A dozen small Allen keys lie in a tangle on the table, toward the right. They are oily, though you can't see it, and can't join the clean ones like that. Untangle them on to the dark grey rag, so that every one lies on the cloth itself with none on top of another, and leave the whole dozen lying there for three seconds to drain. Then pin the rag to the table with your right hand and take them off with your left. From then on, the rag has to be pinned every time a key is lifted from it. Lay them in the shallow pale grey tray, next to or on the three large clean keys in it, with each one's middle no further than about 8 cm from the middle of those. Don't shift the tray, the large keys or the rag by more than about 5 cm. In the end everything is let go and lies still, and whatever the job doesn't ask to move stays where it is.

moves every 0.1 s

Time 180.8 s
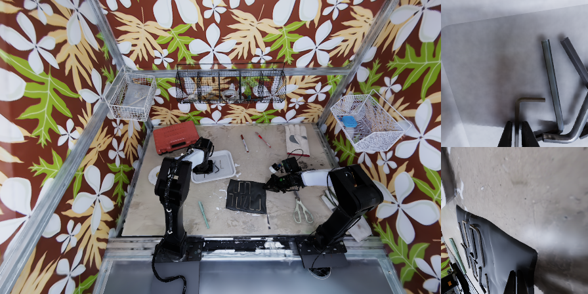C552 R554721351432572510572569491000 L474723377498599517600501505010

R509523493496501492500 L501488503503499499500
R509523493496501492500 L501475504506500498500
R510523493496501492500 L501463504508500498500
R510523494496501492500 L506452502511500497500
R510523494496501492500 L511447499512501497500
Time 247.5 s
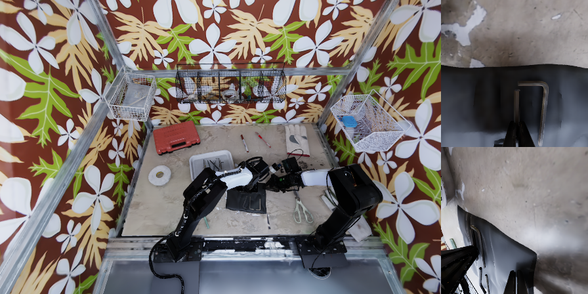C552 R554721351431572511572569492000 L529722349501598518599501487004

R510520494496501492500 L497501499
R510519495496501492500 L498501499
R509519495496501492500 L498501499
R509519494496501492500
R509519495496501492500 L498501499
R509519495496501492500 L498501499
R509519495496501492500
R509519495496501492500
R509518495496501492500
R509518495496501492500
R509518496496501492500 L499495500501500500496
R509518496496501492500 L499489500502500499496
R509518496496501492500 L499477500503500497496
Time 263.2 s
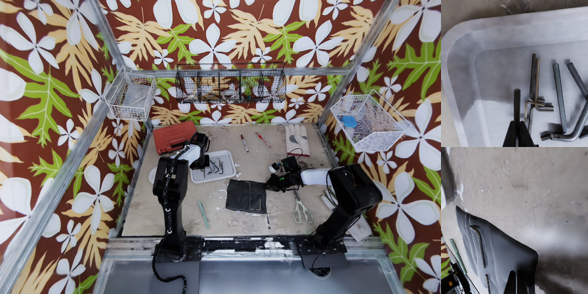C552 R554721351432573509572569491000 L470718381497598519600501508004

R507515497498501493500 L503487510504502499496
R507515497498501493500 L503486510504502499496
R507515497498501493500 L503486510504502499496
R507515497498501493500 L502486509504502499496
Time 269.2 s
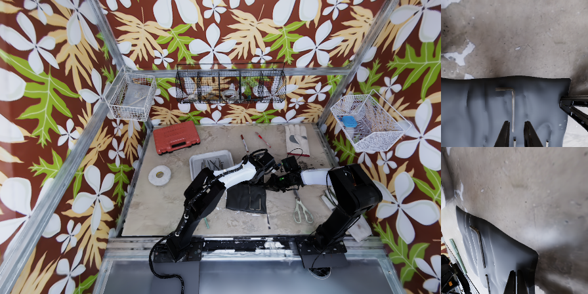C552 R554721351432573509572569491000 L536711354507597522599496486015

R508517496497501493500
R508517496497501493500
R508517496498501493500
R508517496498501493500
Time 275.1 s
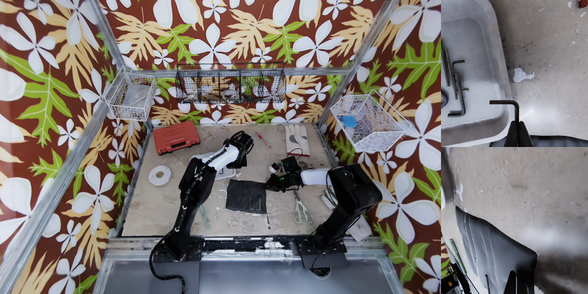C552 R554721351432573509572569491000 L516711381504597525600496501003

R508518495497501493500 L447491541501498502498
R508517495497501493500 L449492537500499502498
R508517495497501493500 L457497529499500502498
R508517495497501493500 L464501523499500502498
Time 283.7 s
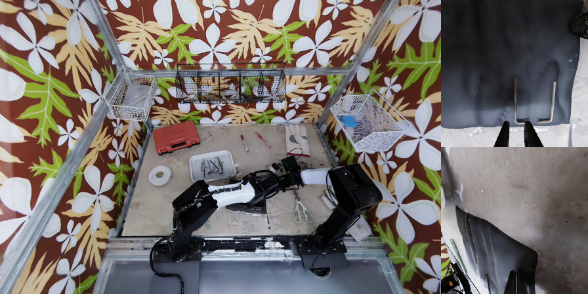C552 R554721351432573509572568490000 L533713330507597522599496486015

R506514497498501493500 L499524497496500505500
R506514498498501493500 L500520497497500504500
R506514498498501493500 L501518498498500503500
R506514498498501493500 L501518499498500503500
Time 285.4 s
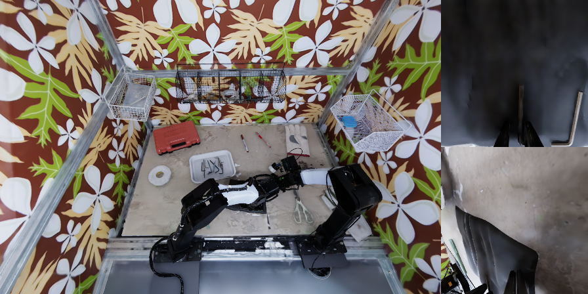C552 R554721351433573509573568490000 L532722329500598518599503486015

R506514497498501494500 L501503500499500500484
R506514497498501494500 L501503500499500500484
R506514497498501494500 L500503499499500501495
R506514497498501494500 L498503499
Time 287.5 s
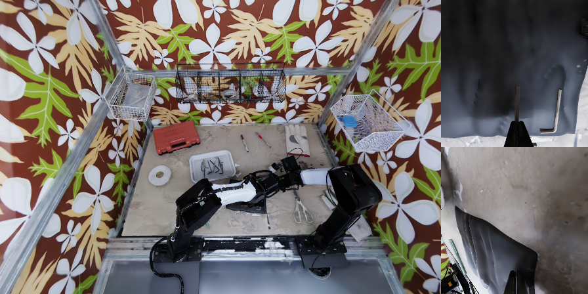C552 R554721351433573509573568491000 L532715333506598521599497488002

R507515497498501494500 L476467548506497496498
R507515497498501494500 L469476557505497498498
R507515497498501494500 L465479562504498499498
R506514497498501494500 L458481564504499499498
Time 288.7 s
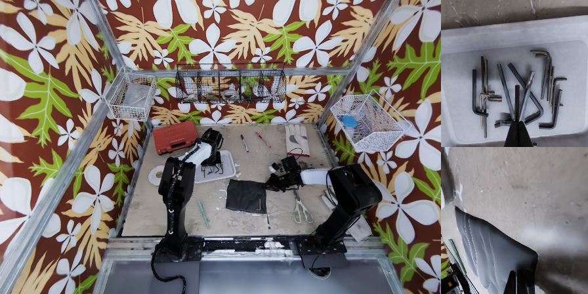C552 R554721351433573509573568491000 L485711383499597525600499508002

R507515497498501494500 L466507518498503500498
R507515497498501494500 L480506512499504500498
R507515497498501494500 L490502509500504499498
R507515496498501494500 L498495507502504499498
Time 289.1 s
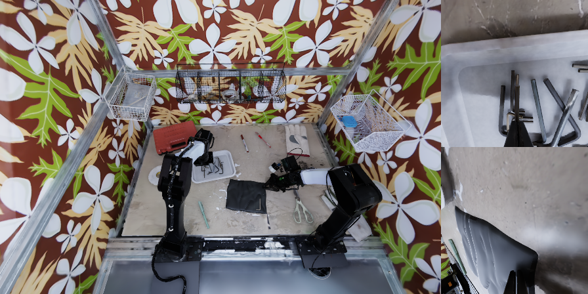C552 R554721351433573509573568491000 L475717386498598519600501508002

R507515497498501494500 L501490508503503499498
R507515497498501494500 L503488508504502499498
R507515496498501494500 L502488508504502499498
R507515497498501494500 L502489507504501499498
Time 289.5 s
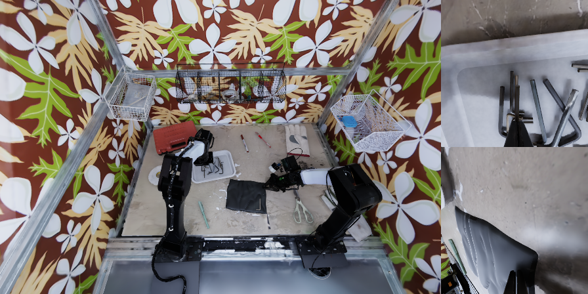C552 R554721351433573509573568491000 L475717386498598519600501507002

R507515497498501494500 L501489507503501499498
R507515496498501494500 L502490507503501499498
R507515497498501494500 L501491505503501499498
R507515496498501494500 L501495501
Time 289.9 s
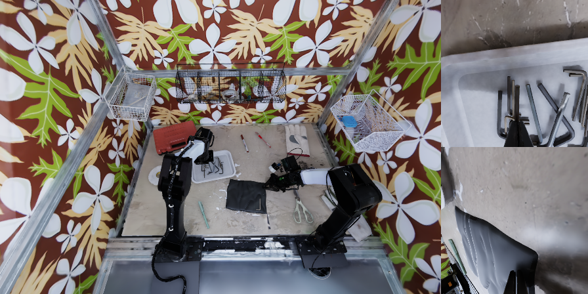C552 R554721351433573509573568491000 L475716388499598521600500506002

R507515496498501494500 L500496500
R507515496498501494500 L500496500
R507515496498501494500 L500497500
R507515496498501494500 L500497500
R507515496498501494500 L500497500
R507515496498501494500 L500497500
R507515496498501494500 L500497499
R507515496498501494500 L500498499
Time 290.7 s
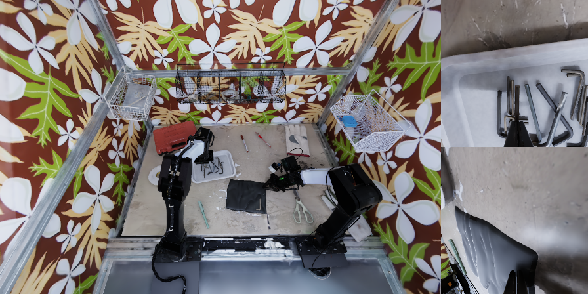C552 R554721351433573509573568491000 L476715388499598522600500505002

R507515496498501494500
R507515496498501494500 L499502498
R507515496498501494500 L499503498
R507515496498501494500 L499502499
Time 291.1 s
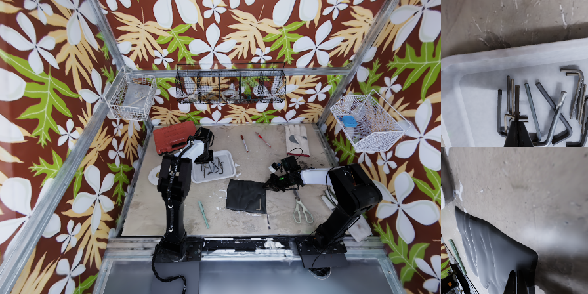C552 R554721351433573509573568491000 L476715388499597522600499505002

R507515496498501494500
R507515496498501494500
R507516496498501494500 L501506499498500500498
R507516496498501494500 L501511499
R507516496498501494500 L501517498496500501498
R507516496498501494500 L500523498495500501498
R507516496498501494500 L500526498494500501498
R507516496498501494500 L499527498494500501498
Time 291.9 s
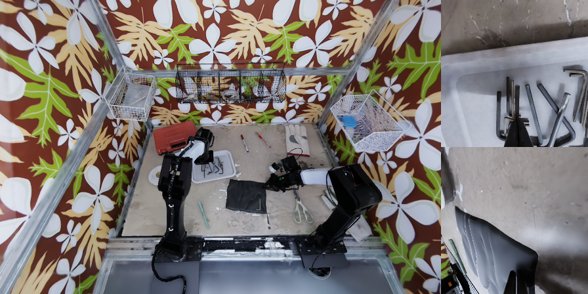C552 R554721351433573509573568491000 L476717388499598520600500505002

R507516496498501494500 L500522498495500501514
R508516496498501494500 L500515500497500501508
R508516496498501494500 L500513500498500501505
R507516496498501494500 L500513500
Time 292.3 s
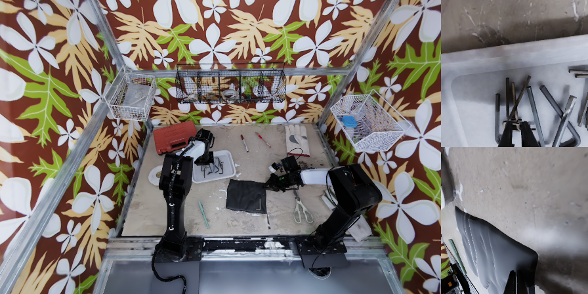C552 R554721351433573509573568491000 L476719388499598520600500505010

R507516495498501494500 L499513499
R507516495498501494500 L499513498497499501500
R508516496498501494500 L499512498497499501500
R508516496498501494500 L499503499499499500500
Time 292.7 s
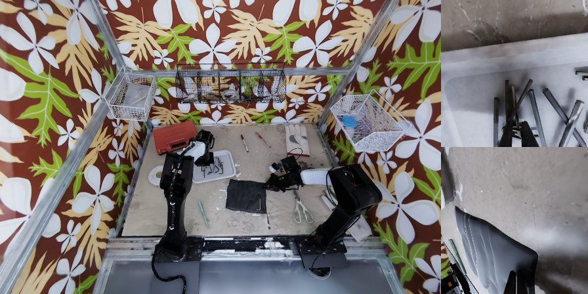C552 R554721351433573509573568491000 L476721388499598518600500505010

R508516495498501494500 L499491501
R507516495498501494500 L500477502504500499500
R507516495498501494500 L500465502507500499500
R508516495498501494500 L505455502509500498500
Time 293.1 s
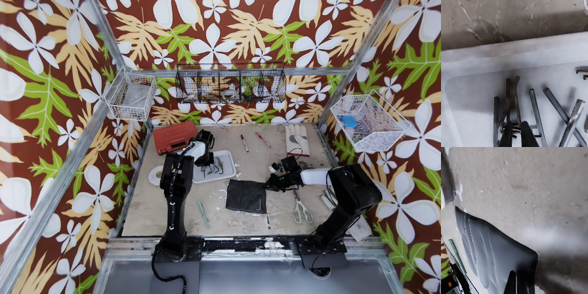C552 R554721351433573509573568491000 L475720388499598519600500505010

R508516496498501494500 L510446501511500497500
R508516495498501494500 L523454496509501497500
R507517495498501494500 L536467490506502498500
R507517495498501494500 L551480481503502498506
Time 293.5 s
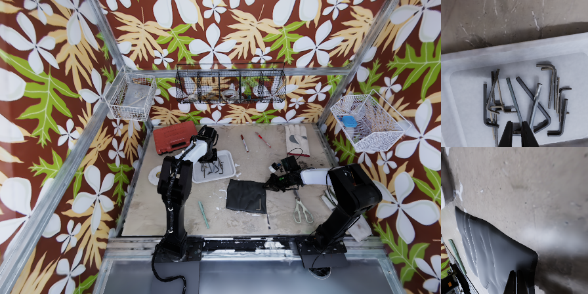C552 R554721351433573509573568491000 L483710387502597526600497502011

R508516495498501494500 L559485476501502498506
R508517495498501494500 L564485469501501497500
R508516495498501494500 L566485464501500497500
R507516495498501494500 L567484457502500497500
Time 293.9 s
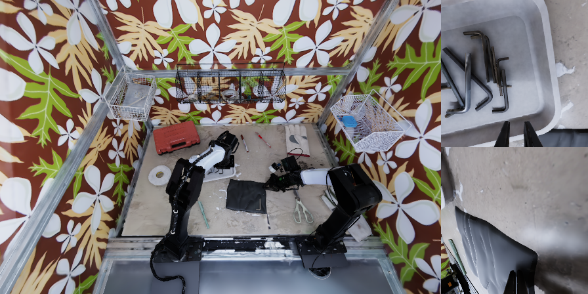C552 R554721351433573509573568491000 L506710376505597524600496495015

R508516495497501494500 L567484452502499497500
R508516495497501494500 L563484446502499497500
R508516495498501494500 L558484443501498497500
R507516495498501493500 L550484442501498497500
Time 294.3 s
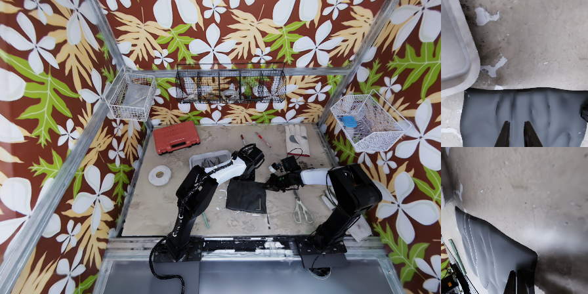C552 R554721351433573509573568491000 L527710360508597523599494489015

R507516495498501494500 L544484441501498497500
R508516495497501494500 L535485445502497498500
R508516495497501493500 L529487448502497498500
R508516495497501494500 L519492456501497500500
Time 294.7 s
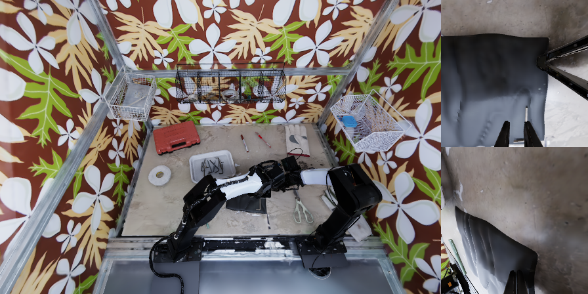C552 R554721351433573509573568491000 L542710339510597521599493485015

R507516495498501494500 L513498463500497502500
R508516495497501493500 L505500476500496502500
R507516495497501493500 L500503485500496503500
R508516496498501493500 L496503494501496503500
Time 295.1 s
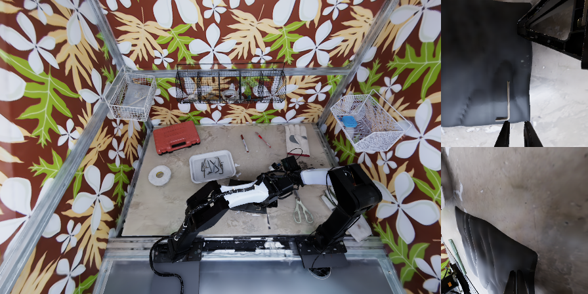C552 R554721351433573509573568491000 L547711329510597521599493486015

R508516496497501494500 L494503498501497503500
R508516496497501494500 L494502499501498503500
R507516496498501494500 L494501499501499503500
R507516495497501494500 L494501499501499503500
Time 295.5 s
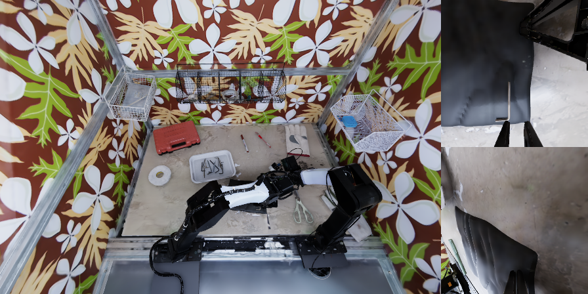C552 R554721351433573509573568491000 L547711329510597521599493487015

R507516495497501493500 L494501499500499503500
R507516496498501493500 L495501498
R508516496497501494500 L496501499
R508516496497501494500 L498501499
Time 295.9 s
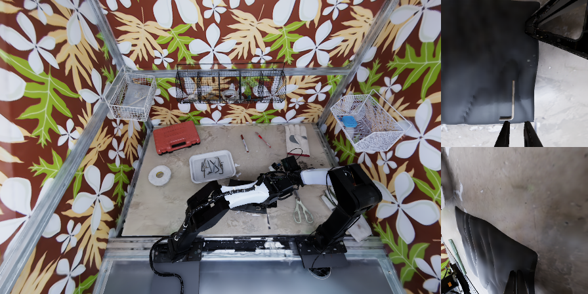C552 R554721351433573509573568491000 L546711329507597521599495488015

R507516496497501493500
R507516495497501493500
R507516496498501494500
R507515496498501494500
R507515496498501494500 L500509499499500502500
R507515496497501494500 L500516498498500503500
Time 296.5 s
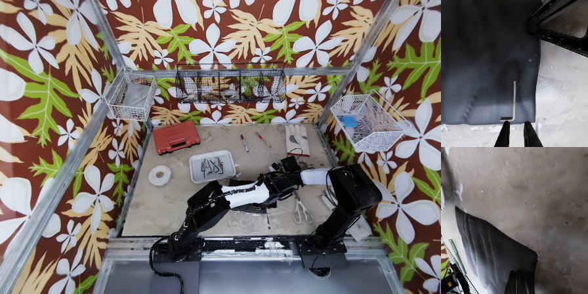C552 R554721351433573509573568491000 L545713328506598521599497488015

R507516496497501493500 L499520497498500504500
R507515496497501493500 L500516497498500503500
R507515496497501494500 L501511498
R507515496497501494500 L501509499499499501500
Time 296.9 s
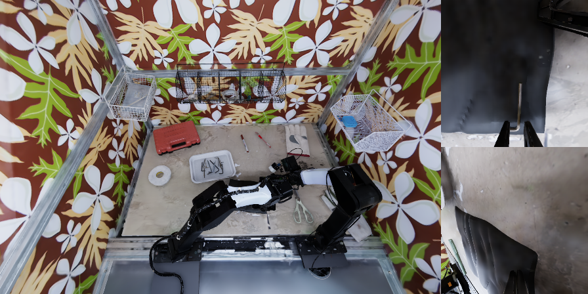C552 R554721351433573509573568491000 L545718327501598519599501488015

R507515496497501493500 L501509500
R507515496497501493500 L501510500499500501500
R507515496497501494500 L502509500
R507515496497501494500 L502509500499500501500
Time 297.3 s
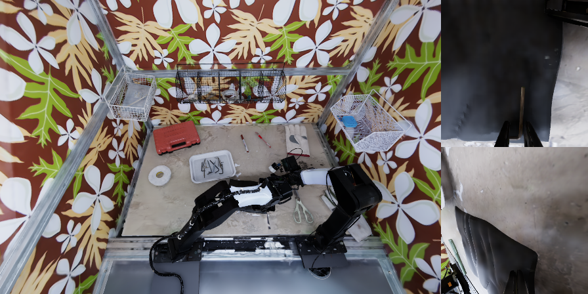C552 R554721351433573509573568491000 L544721327499598518599503489015

R507515496497501493500 L502507500
R507515496498501493500 L502505500
R507515496498501494500 L503503500
R507515496497501494500 L503503500
R507515496497501493500 L503503501
R507515496497501494500 L503503501
R507515496497501494500 L502503500
R507515496497501493500 L502503500
R507515496497501493500 L501503500
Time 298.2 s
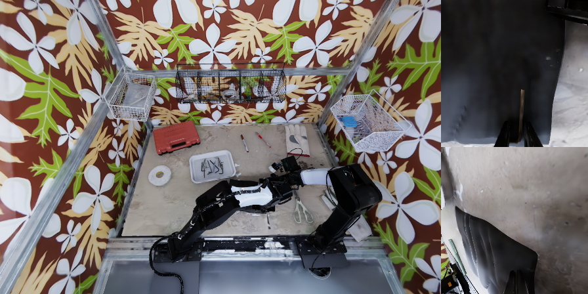C552 R554721351433573509573568491000 L544722327499598518599503489015

R507515496497501493500 L501502500500500499485
R507515496497501494500 L501502500500500499485
R507515496498501494500 L500503499499500500495
R507515496498501493500 L497503499
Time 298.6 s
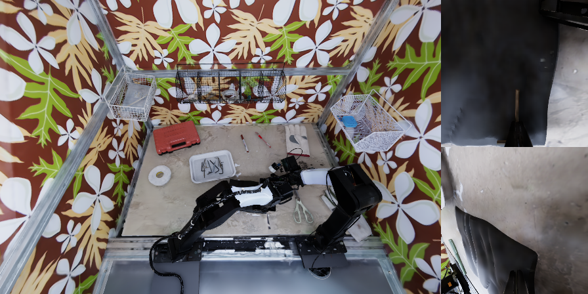C552 R554721351433573509573568491000 L545722328500598518599502489002

R507515496497501493500 L497503499
R507515496497501494500 L497502499
R507515496498501494500 L497502499
R507515496497501494500 L498502498
R507515496497501493500 L498502498
R507515496498501493500 L499502498
R507515496498501494500 L499502499
R507515496498501494500 L499502499
R507515496497501493500 L499502499
R507515496497501493500 L499502498
R507515496497501494500 L499496498500500499499
R507515496497501494500 L500490499
R507515496498501493500 L499478501502500496499
R507515496497501493500 L499466503503500494499
R507515496497501494500 L495457514504499492499
R507515496498501494500 L491448524506498491499
R507515496497501493500 L484450541507497491499
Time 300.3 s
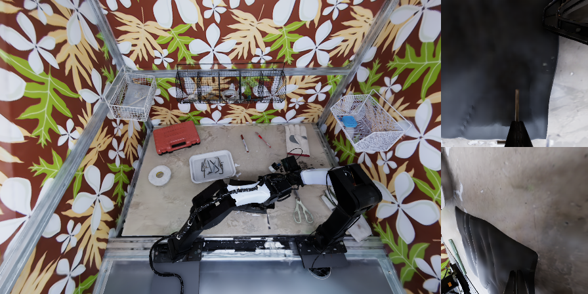C552 R554721351433573509573568491000 L543717331502598519600499491002

R507515496497501493500 L476456552507497493499
R507515496497501494500 L467467559506498495499
R507515496497501494500 L462473561506498497499
R507515496497501493500 L457474561506499497499
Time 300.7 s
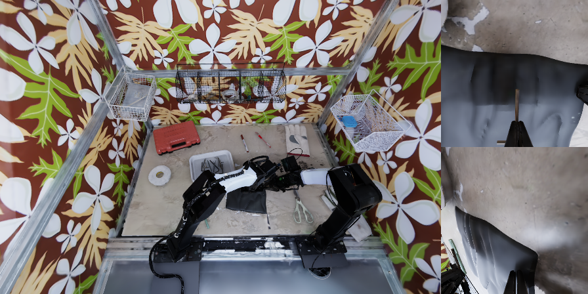C552 R554721351433573509573568491000 L531714349501598521600499499002

R507515496497501493500 L453474561506499497499
R507515496498501493500 L452473558506500496499
R507514496498501494500 L451473555507500496499
R507515496497501494500 L454477547506501497499
